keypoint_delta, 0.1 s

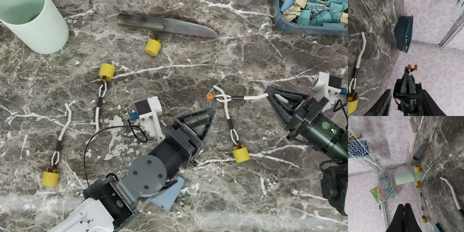R 207 642 149, -71 18 68, 0 97 -25, 5. L 77 628 96, 70 21 68, 2 -96 26, 43. Camera 768, 2 99 16, 100 -2 0

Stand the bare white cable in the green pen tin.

R500500500500505499500495502 L500495501500492500501501499
